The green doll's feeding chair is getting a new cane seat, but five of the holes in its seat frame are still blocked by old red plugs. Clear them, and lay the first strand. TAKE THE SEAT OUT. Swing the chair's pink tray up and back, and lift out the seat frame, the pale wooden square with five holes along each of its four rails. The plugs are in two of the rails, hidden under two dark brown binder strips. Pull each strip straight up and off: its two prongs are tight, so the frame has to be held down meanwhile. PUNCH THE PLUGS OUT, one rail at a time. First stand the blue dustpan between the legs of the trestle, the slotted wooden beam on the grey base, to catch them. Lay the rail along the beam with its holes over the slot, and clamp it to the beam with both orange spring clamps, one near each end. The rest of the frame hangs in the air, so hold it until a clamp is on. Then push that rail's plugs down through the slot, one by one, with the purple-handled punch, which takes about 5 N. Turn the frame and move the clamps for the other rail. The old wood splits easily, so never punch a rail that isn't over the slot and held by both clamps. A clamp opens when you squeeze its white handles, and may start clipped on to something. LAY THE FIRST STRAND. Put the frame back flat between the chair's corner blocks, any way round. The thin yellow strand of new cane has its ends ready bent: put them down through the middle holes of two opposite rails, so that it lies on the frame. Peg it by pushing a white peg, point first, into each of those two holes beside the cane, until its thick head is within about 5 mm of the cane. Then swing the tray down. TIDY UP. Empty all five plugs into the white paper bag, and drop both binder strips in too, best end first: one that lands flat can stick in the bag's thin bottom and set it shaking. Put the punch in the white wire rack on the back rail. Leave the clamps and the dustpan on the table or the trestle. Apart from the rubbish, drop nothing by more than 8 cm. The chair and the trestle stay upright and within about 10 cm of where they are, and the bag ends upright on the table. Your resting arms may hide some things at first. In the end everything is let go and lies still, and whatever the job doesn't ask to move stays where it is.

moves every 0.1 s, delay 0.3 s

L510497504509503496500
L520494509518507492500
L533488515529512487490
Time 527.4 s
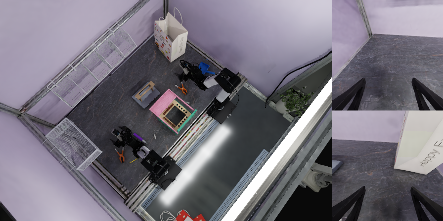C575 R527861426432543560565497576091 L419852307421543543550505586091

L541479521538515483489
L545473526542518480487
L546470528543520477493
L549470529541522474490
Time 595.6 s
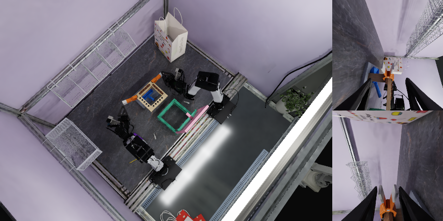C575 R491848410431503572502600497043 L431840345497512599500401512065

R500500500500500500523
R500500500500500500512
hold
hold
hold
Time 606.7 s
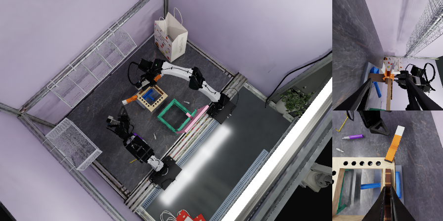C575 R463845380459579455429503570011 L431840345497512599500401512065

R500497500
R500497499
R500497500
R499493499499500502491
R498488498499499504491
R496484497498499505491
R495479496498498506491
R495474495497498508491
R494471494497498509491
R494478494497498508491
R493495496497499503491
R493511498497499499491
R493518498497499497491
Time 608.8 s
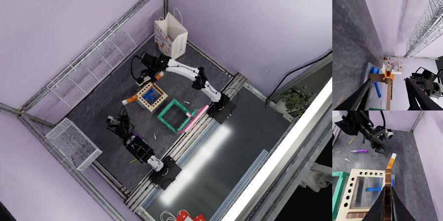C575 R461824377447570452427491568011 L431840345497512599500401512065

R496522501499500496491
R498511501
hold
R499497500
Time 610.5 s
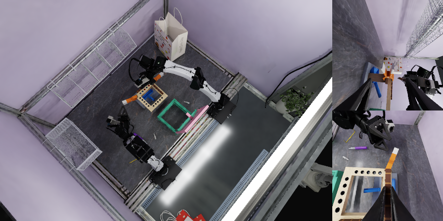C575 R460832377451572451427497568011 L431840345497512599500401512065

R527470535503525518490
R525445550507532530490
R521430560510537538490
R518427563511539541490
R519433562510540539490
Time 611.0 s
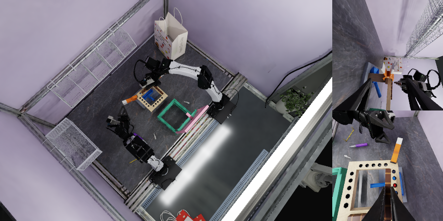C575 R473834381443571459439497579011 L431840345497512599500401512065

R522438562509541537490
R526438563509542537490
R531435564509542537490
R536432565509543538490
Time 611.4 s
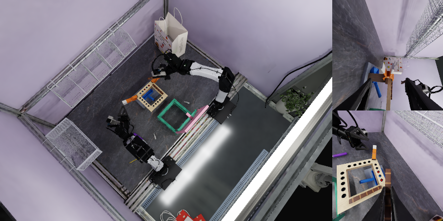C575 R482819396414551492477475594011 L431840345497512599500401512065

R541430565509543539490
R546432567508542539490
R551434568508540539490
R555437570508536538490
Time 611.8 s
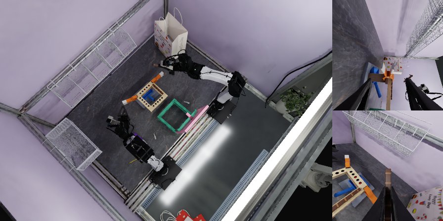C575 R494805415408521534526468591011 L431840345497512599500401512065

R558441568509532538490
R557447567509526537490
R554456565509522535490
R545466563508517531490
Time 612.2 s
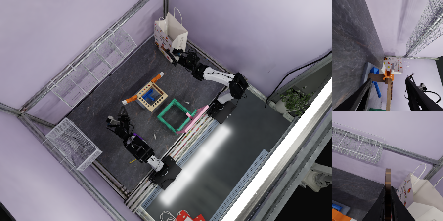C575 R508790437423491564564476573011 L431840345497512599500401512065

R537467560509514528490
R517468553509509523490
R503472547510506519490
R494480537508504514490
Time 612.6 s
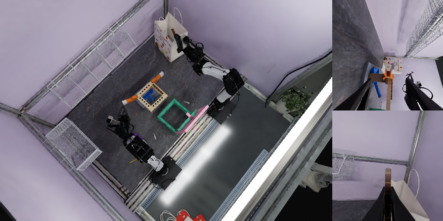C575 R519787459440474576580490560011 L431840345497512599500401512065

R491489530506503510490
R496491520505503507490
R501488513505503506490
R506487507505503506490
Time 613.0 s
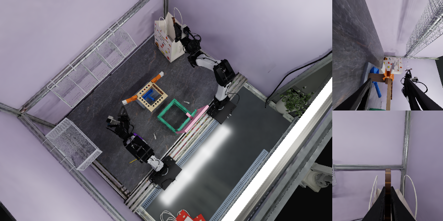C575 R515786472444466576582495558011 L431840345497512599500401512065

R509486503504503505490
R509488501504503505490
R509489501503503504490
R509489501504503504490
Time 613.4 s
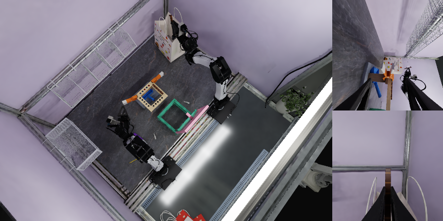C575 R513786475445465575582496558011 L431840345497512599500401512065

R509489502503503504490
R508491501503503504490
R507494502502502503490
R505496502
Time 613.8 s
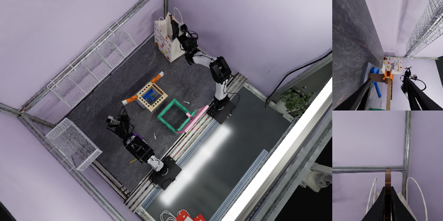C575 R513784475446462575582496557011 L431840345497512599500401512065

R502499502
R500501501
R499503500
R498503500
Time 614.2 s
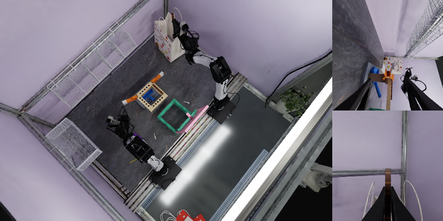C575 R515782475448460575583497556011 L431840345497512599500401512065

R498503500
R499503500
R499503500
R499502500
R499502500
hold
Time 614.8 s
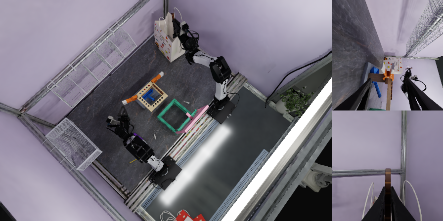C575 R515782475448460575583497556011 L431840345497512599500401512065

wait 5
R500501500500500500520 L503502495494502501500
R500501500500500500520 L505504489489504501500
R500501500500500500517 L508505484484507503500
L511505481481509504500
R506498486500500499500 L515510481479511503500
R513495473 L517514481477512502500
R521490462500500498500 L518517480477512501495
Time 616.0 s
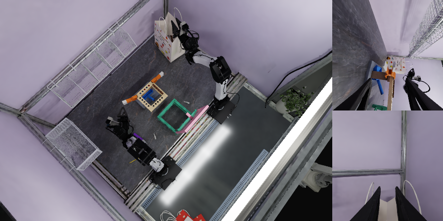C575 R515783475448460576583497556030 L431840341498522597504403522065

R526475455 L518517479478512500495
R521470461504499501500 L519516479479511500495
R514478472503500500500 L519514479480511500500
R506492486 L518512479481511500500
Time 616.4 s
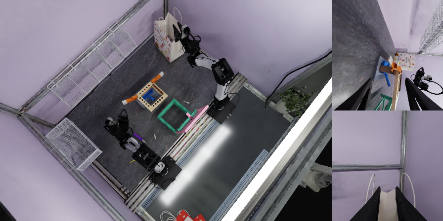C575 R520785468447464577583497556030 L433841337505541591511409540061

R501502493 L516510479482510501500
R500502494 L516509478482509502500
R501499494 L518508478482509502500
R502496494 L517506479482509502495
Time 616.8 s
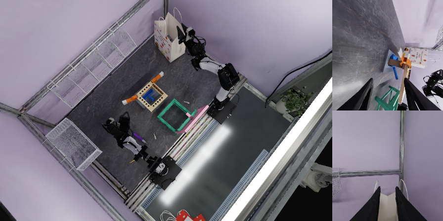C575 R523779462447461575582498557030 L436844333512556582516417554060

R503494496 L516505479482510502495
R503495498 L516505478481510502500
R501498499 L517506476480510501500
L520509474478511501500
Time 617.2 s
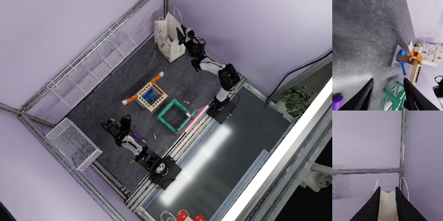C575 R523779461447462576583496556030 L438846328515570570524429566055

L522510473476511501500
L524512467471513501493
L525514461466515502493
L527517453460517503492
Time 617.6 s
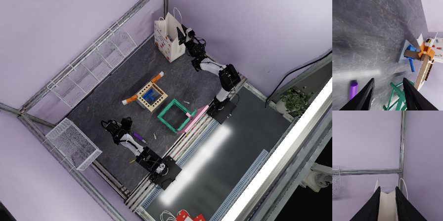C575 R523779461447462576583496556030 L440846324516580558532441574055

L529521446454519503495
L529521444454518502494
L525517446457516501500
L519511454466511500500
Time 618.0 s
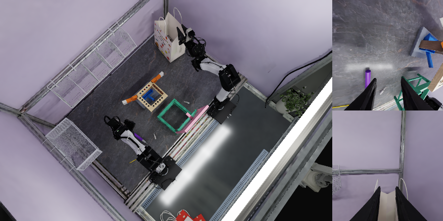C575 R523779461447462576583496556030 L445849318515594529547467582045

L514506463474508499500
L511502473482505498500
L509501480488503497500
L509500485491502497500
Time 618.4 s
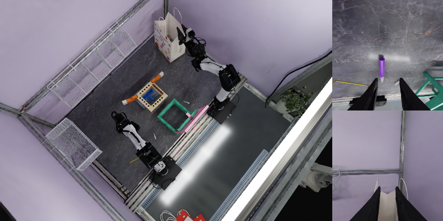C575 R523779461447462576583496556030 L450854309512599498558495581041

L509500487492502496500
L509500488493502496500
L510500488493502496500
L509500490494502496500
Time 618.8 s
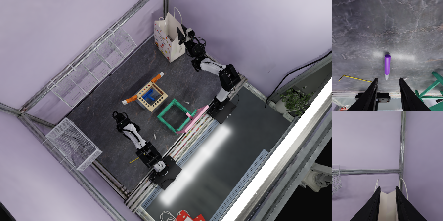C575 R523779461447462576583496556030 L450854307511599493559499581041

L507500493495501497500
L504500495497500498500
L502500497
hold
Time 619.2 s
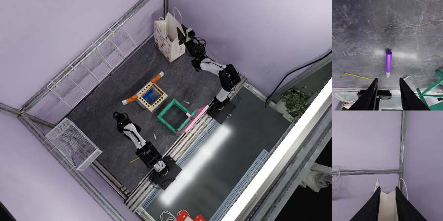C575 R523779461447462576583496556030 L452854305513598488560502580041

hold
hold
hold
L500510501500500500494
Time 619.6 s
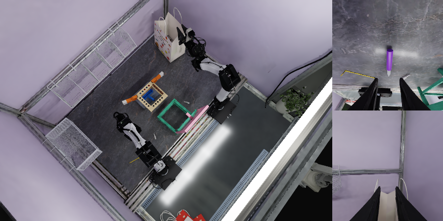C575 R523779461447462576583496556030 L452854304514598487560502580041

L501518500500500500494
L501522500
L501525500
L500522502
L499519503
L499517503
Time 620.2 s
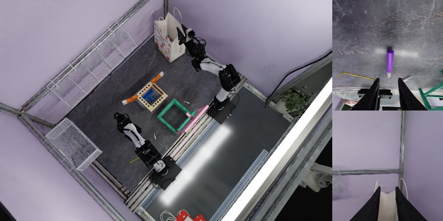C575 R523779461447462576583496556030 L453858303515598486560503580036

L499515503
L500514502
L501514501
L501514500
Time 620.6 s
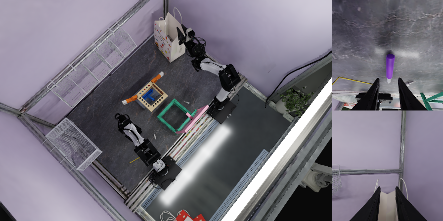C575 R523779461447462576583496556030 L453862304514598486560502580036

L501512500
L501509500
L501507501
L501506500
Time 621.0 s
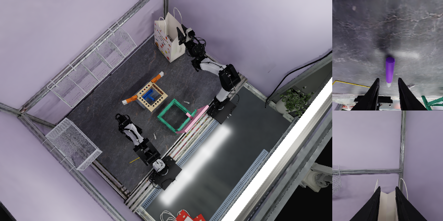C575 R523779461447462576583496556030 L453865304514598486561502580036

L501506500
L501506499
L501505499
L501503500
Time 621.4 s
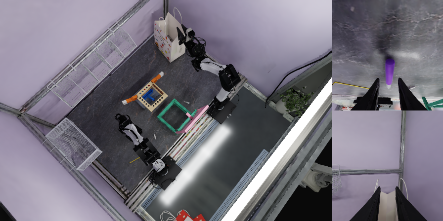C575 R523779461447462576583496556030 L453865304514598487561502579036

hold
hold
hold
L500502499
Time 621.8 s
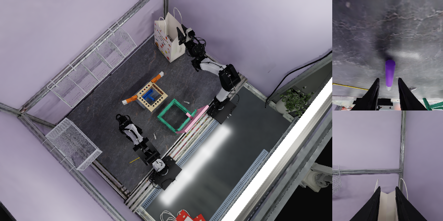C575 R523779461447462576583496556030 L453866304514598487561502579036

L500504499
L500506499
L500507500
L499507500
L499507501
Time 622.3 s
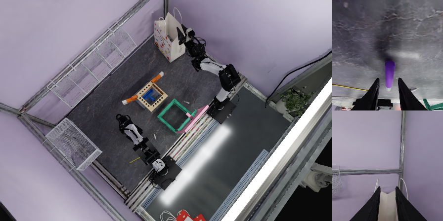C575 R523779461447462576583496556030 L453867304514598487561502579036

L499507501
L499507501
L499506501
L499506500
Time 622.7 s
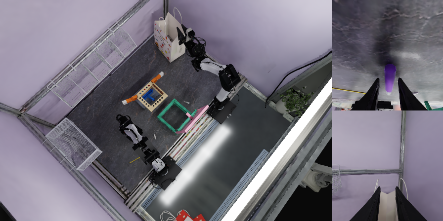C575 R523779461447462576583496556030 L453870304514598486561502579036

L500500500
hold
L500499500
L500498500
L500497500
L500496500
L500495500
L500495500
L500494500
L499493500
L499493500
L500494500
L500495500
L500495500500500500464
L500495500500500500464
L499495500500500500484
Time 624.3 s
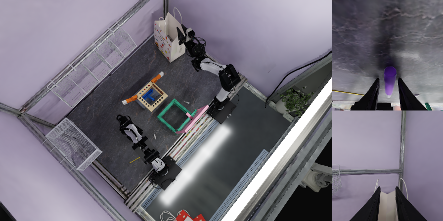C575 R523779461447462576583496556030 L453871304514598486561502579036

L499495500500500500485
L500495500500500500485
L499482501
L499468503502501500490
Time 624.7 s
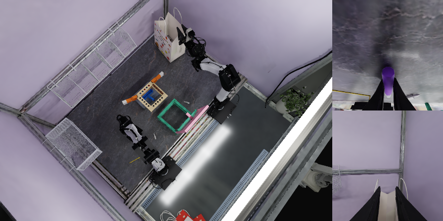C575 R523779461447462576583496556030 L453870304515598486561502579016

L496454508508504501490
L495444512513507501490
L494439521523515501490
L493438530531522500490
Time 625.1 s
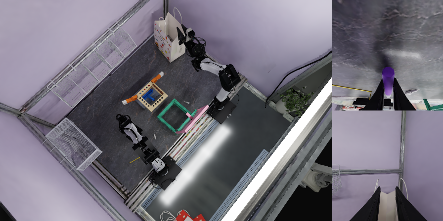C575 R523779461447462576583496556030 L453865305514598487561502579016

L492439536537527500490
L492439542540530501490
L493441549543532502490
L494442554545533503490
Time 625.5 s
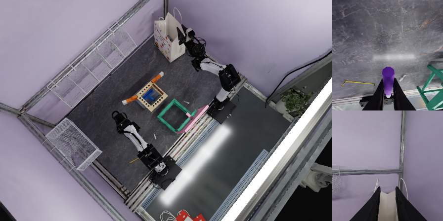C575 R523779461447462576583496556030 L450846311511599509572486568016

L494446559547533505490
L492448565549533508490
L492456570549532509490
L491462573549531510490
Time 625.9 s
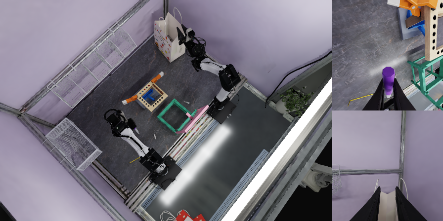C575 R523779461447462576583496556030 L448830321518590540586466537016

L491467572547528511490
L491467569546526513490
L493467561542523513490
L494467554539520512490
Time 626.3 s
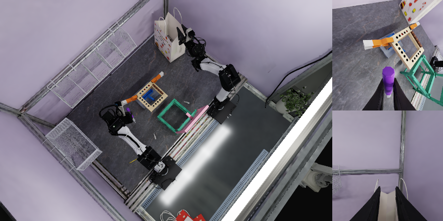C575 R523779461447462576583496556030 L445824337529570565592462500016

L495469545535517511490
L495471539531516510490
L496474535528514509490
L497475532526514509490
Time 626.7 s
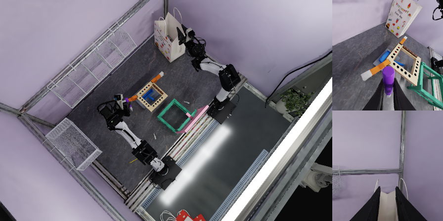C575 R523779461447462576583496556030 L443821351537551578592471476016

L499478527524512508490
L499479524522511508490
L499480522521511507490
L499480521520510507490
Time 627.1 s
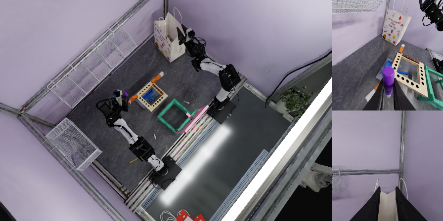C575 R523779461447462576583496556030 L442819359542539582591480463016

L499482518518509506490
L501483515516508505490
L501484513514508505490
L501484512513508505490
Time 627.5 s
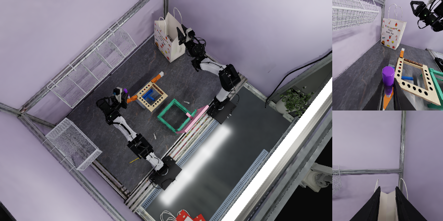C575 R523779461447462576583496556030 L441818364545530584589489456016

L501485510513507505490
L501487509512507504490
L501489507510506503490
L501492505509505503490
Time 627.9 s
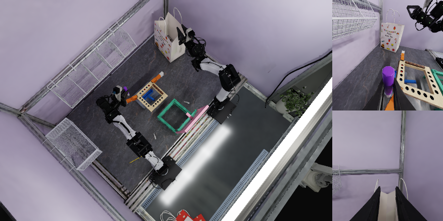C575 R523779461447462576583496556030 L441816367547526584588493453016

L502492504508505503490
L502491503508505503490
L503492503507505503490
L502493503507505503490
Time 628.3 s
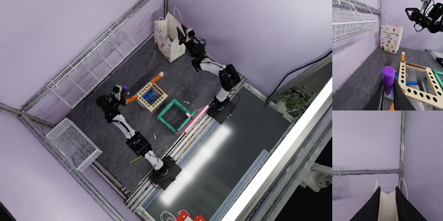C575 R523779461447462576583496556030 L440816368548524584587494452016

L502493503506504503490
L501494502505503503490
L500495501504501502490
L500496501503500502490
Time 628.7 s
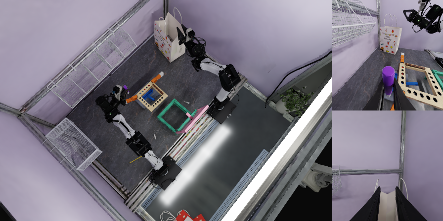C575 R523779461447462576583496556030 L441815368551521584586496449016

hold
hold
L500503499
L500504499
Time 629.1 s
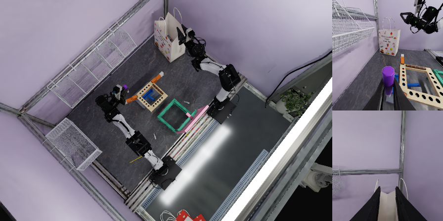C575 R523779461447462576583496556030 L441814368551519584585501448016

L500504499
L500504499
L500503499
hold
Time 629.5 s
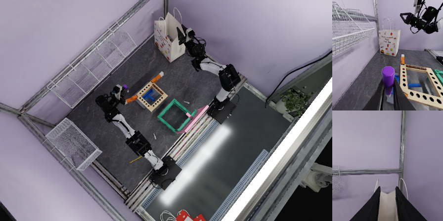C575 R523779461447462576583496556030 L441814369551519584585501448016

hold
hold
hold
L512500504
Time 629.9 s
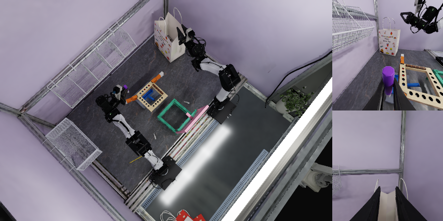C575 R523779461447462576583496556030 L441815368551519584585499448016

L523500508
L536498512
L543487515502500503490
L528478510505499505490
L525475510506498505490
L527480511505497504490
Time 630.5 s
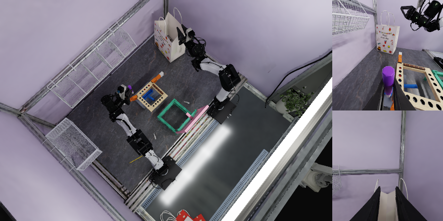C575 R523779461447462576583496556030 L451821371553522582584493447016

L518485508504497503490
L521486509504497503490
L523486510505498503490
L515489506505497503490
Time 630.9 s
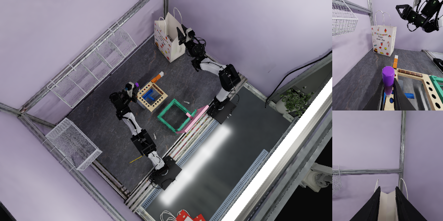C575 R523779461447462576583496556030 L461820374553522582584495447016

L508491505505498503490
L500489502505497504490
L497487501505498503490
L497487500504498503490
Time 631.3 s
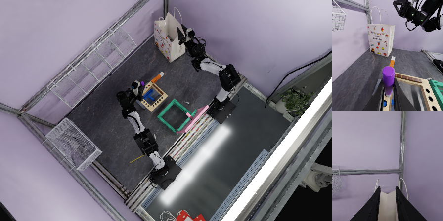C575 R523779461447462576583496556030 L468821376553522582584495446016

L496487500504498503490
L497490500504498503490
L497492499504499503490
L499495499503499502490
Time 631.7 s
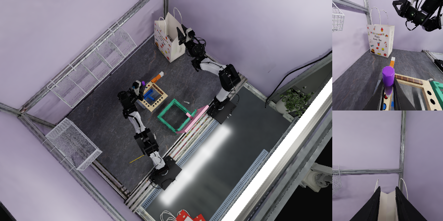C575 R523779461447462576583496556030 L468821377552522582585496447016

L499497500503499502490
L499499500
L498501499
L498505499500499500490
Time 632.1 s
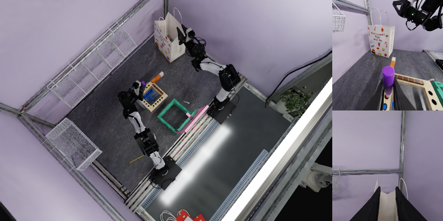C575 R523779461447462576583496556030 L468822377552521583585498447016

L498509499
L498514499497499499490
L498521499494498498490
L498528498492498497490
